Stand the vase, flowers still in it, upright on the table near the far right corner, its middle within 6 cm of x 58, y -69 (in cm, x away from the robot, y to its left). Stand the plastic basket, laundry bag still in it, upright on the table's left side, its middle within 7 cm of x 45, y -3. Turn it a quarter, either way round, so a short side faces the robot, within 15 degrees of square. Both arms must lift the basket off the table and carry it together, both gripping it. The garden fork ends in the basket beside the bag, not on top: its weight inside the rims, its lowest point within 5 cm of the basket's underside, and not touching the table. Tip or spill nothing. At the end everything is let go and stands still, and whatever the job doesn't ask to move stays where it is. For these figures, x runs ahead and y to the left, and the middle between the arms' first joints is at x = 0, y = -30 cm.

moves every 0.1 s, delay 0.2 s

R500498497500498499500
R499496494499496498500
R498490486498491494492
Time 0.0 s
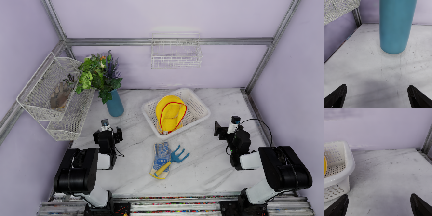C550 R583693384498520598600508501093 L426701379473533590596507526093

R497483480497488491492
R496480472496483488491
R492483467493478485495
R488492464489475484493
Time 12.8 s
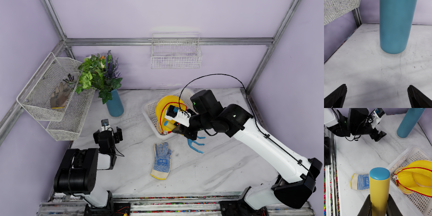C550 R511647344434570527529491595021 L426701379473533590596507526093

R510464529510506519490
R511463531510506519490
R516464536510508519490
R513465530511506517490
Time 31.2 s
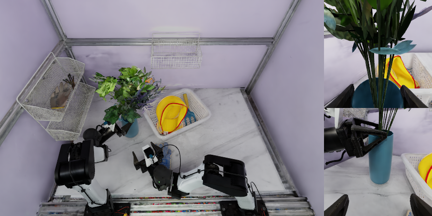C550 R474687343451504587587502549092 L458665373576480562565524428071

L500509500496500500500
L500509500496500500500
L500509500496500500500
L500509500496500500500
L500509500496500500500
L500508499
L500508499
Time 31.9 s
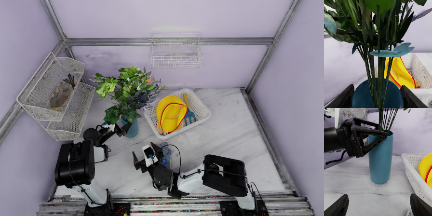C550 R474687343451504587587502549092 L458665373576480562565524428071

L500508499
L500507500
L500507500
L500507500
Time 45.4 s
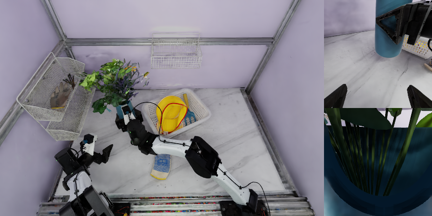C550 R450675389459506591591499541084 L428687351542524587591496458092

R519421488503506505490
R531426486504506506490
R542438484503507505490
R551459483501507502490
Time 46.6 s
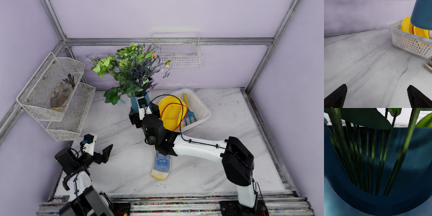C550 R475650378469507595595497532084 L428687351542524587591496458092

R545477493504505505490
R551485491503505503490
R541486494502505502490
R541485496503505503490
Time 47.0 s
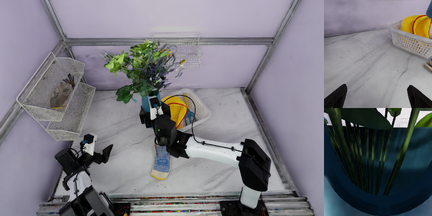C550 R488646376472505596596499528084 L428687351542524587591496458092

R543488496502505503490
R550493495502505501490
R540492497502504502490
R538492498502503502490
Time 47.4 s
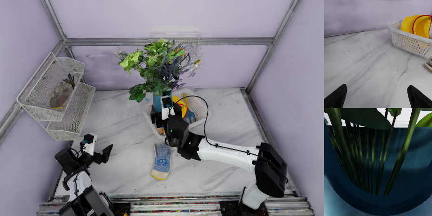C550 R500644375477504597597499523084 L428687351542524587591496458092

R539494498502502501490
R545498497501502500490
R537497498
R536496498501502501490
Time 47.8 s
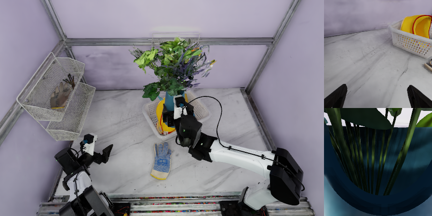C550 R513643375481503598598500519084 L428687351542524587591496458092

R535499497500501500490
R541505497499501499490
R533505498
R534504499499501499490
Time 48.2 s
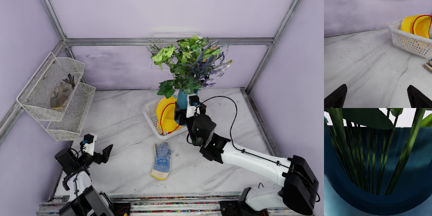C550 R526640375486501599599501514084 L428687351542524587591496458092

R533505500499500499490
R539508500499500498490
R531507500
R530506501499500499490
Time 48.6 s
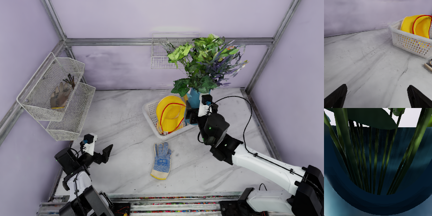C550 R538640376489501599599501511084 L428687351542524587591496458092

R530506502499499499490
R536508503499500499490
R529507502
R528506503499499499490
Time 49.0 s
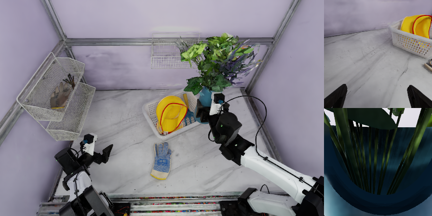C550 R550640378493501600600501507084 L428687351542524587591496458092

R529506504499498499490
R533507504499498499490
R527506503
R524506505499499500490
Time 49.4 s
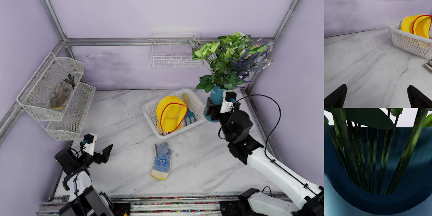C550 R563640380497501600600501503084 L428687351542524587591496458092

R525505508
R531505511499498500490
R524505509
R518506514500499500490
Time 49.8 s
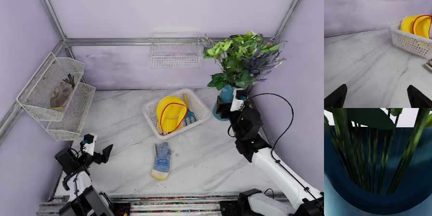C550 R575640383500502600600501500084 L428687351542524587591496458092

R516505521
R524502528501498501490
R520493521503500501490
R517483522507500501490
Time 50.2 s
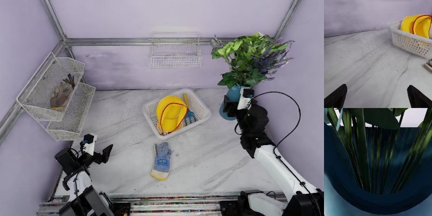C550 R584645388502507600600500498084 L428687351542524587591496458092

R516478526509499501490
R520479534509499500490
R518483527508500500490
R519486526507501500490
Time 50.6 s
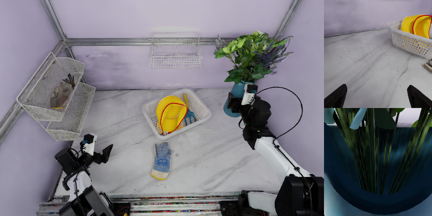C550 R591647396505509599600501495084 L428687351542524587591496458092

R518486528507501500490
R522484535508501500490
R519484526508501499490
R517492525507501499490
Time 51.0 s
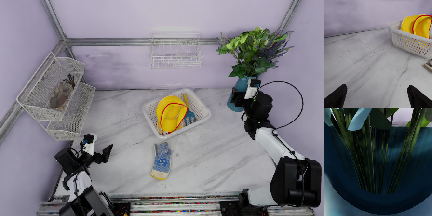C550 R599648405508509599600501492084 L428687351542524587591496458092

R514498526507500499490
R514500529507500499490
R512510528506500499490
R508515525507500499490
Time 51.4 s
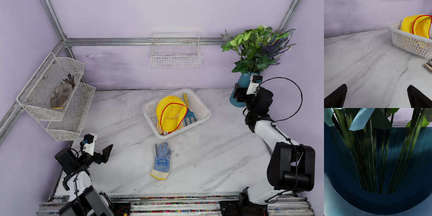C550 R605651414511508599599501489084 L428687351542524587591496458092

R505516524508500499490
R502518522508499499490
R501518521508499499490
R499515519509499498490
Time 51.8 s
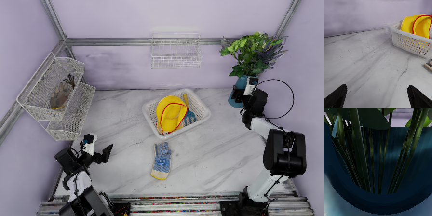C550 R608663421511510599599501488084 L428687351542524587591496458092

R499516516510499498490
R499518514510500498490
R499510510510500499490
R498510506509500499490
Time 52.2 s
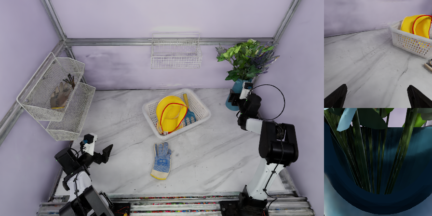C550 R609675426512511599599501488084 L428687351542524587591496458092

R497507503508499499490
R497507501508499499490
R497506500506499499490
R497509498505500499490
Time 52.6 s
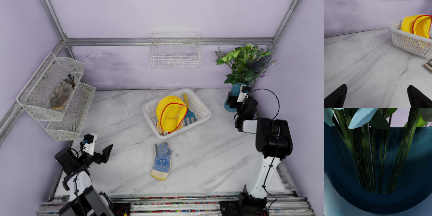C550 R609682429512508599599501488084 L428687351542524587591496458092

R497510497504500499490
R497512497504499499490
R496513497
R496514497
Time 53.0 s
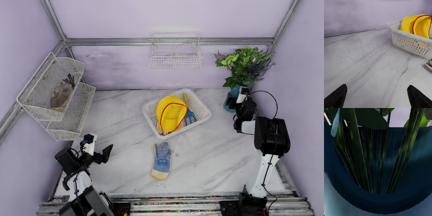C550 R610684429512505599599501488084 L428687351542524587591496458092

R497510496
R497509496
R497510496
R497510496
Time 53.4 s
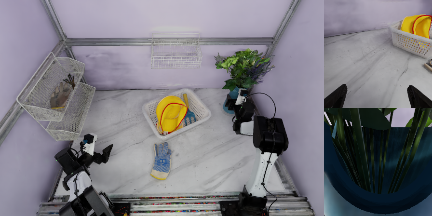C550 R610687429512504599599501488084 L428687351542524587591496458092

R497510496
R497508496
R497505496
R497505496
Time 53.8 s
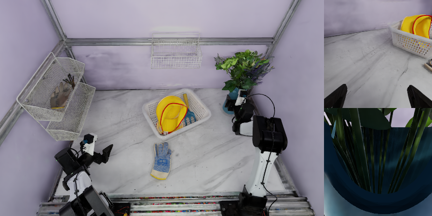C550 R610689430512504599599501488084 L428687351542524587591496458092

R497505496
R497505497
R497503498
R498500499
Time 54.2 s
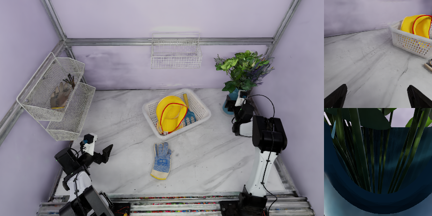C550 R610690429512503599599501488084 L428687351542524587591496458092

R499498500
hold
hold
hold
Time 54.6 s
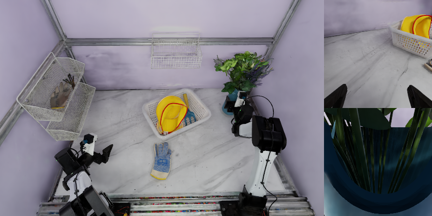C550 R609690428511502599599501489084 L428687351542524587591496458092

hold
R500501500499500500514
R500501500499500500509
R500501500499500500508
R500509500496500501500
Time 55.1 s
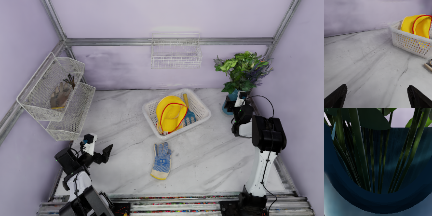C550 R609689428511500599599501489088 L428687351542524587591496458092

R500514500494500501500
R500514500493500501500
R499514494493500501500
R499513488494500501500
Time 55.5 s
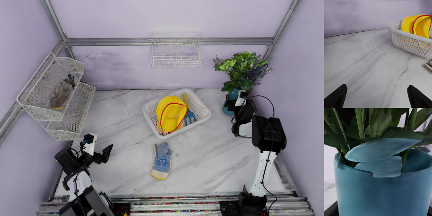C550 R609686428511497599599501489092 L428687351542524587591496458092

R497509473496500501500 L502500502499500499496
R497505461 L505499504498499498500
R497500467 L505499504498498498500
R496494467 L509498507496497497494
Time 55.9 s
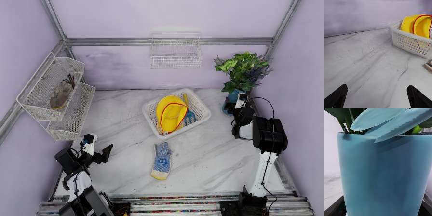C550 R608691424511503599599501489092 L428687351542525587591495458090

R495493464502501501500 L511498509493495495494
R494496457 L513499511491495493500
R489492458500502505491 L516498515488491491495
R485489461499504508491 L519497520485489488495
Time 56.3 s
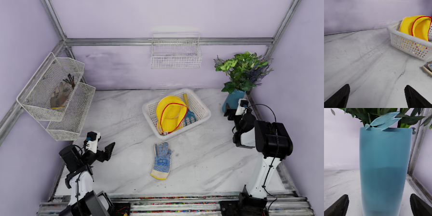C550 R606691412511505599599501489092 L432686353542527587591492458084

R487492471499504508494 L514495518487489490500
R481495476496506513493 L512494520486486489495
R478502479491508518493 L514496522483485488495
R482508482490508516500 L512498518486487490500
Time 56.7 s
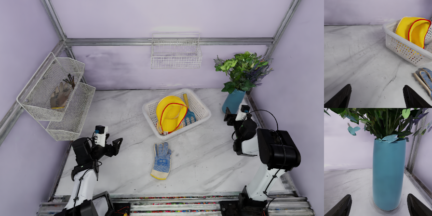C550 R600685401510503599599506490082 L441686358542533584591480463078

R481507482488509518494 L513499519485486489494
R481513481485511520494 L513501520483485488494
R487518483485511517500 L512500518485487490500
R482515482485511518495 L515497520485487490495
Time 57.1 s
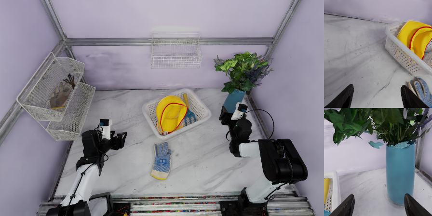C550 R590679397511507599597520488073 L447684364538541583591467475071

R482515482484512520495 L517497520484486489495
R487512485486512516500 L514499517486488491500
R482508483488511517500 L517499518485488490489
R482512481486513519500 L518500519483487489489
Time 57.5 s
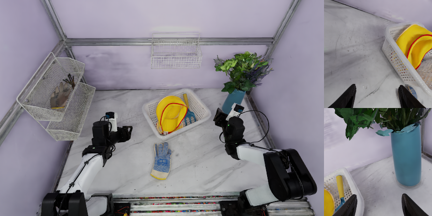C550 R580678392513520597592535481067 L455683370536549579589455487065

R488515483487512515500 L516500516486489491494
R483514480487512516487 L519499516485489490500
R483516477487513518487 L520500516483487489500
R488514480488512514493 L517501515486489491500
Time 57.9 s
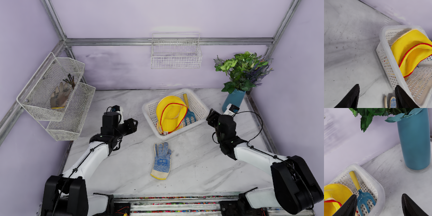C550 R570677388513530595583548474064 L462681376535556575584446501055

R484513478489512516500 L519503516485489490500
R483513477488513517500 L518507515483488490500
R489512480490512513500 L516506515485490492500
R484512478489512514500 L515507513486491492500
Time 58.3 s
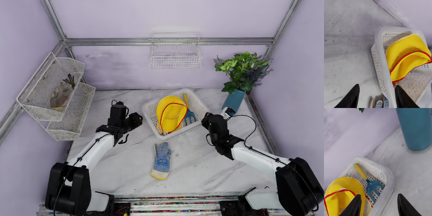C550 R561678383512541590573559464055 L468680381535562570578439515055

R484514476488513515500 L511510510487491493500
R488512480490512512500 L509510509489493494500
R487515482489511512500 L507510506491495496500
R492520485489512510500 L505509504493496497500
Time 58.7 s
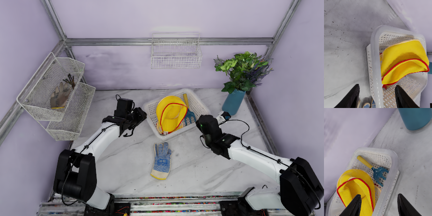C550 R552678378507550586559568456055 L473681386535567565571436529055

R490520487489511509500 L504507504494497497500
R493517489491509506500 L504506504495497498500
R497516493492509505500 L504505502496498499500
R499516495493508505500 L504504501
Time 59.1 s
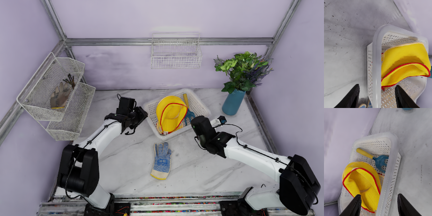C550 R545679374504557582546572448055 L473683388535570562568435535055

R497515497493507504500 L503503501
R496515497493505504500 L502503502
R496514497493504503500 L502503502
R498514499494504502500 L502503501
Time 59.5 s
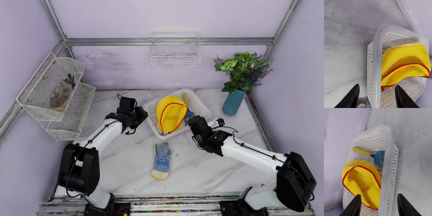C550 R543681374504561579537573442055 L474684388535571562566435537055

R498515500494503501500 L501502500
R499515501494503500500
R501514500495503499500
R503512499496502498500
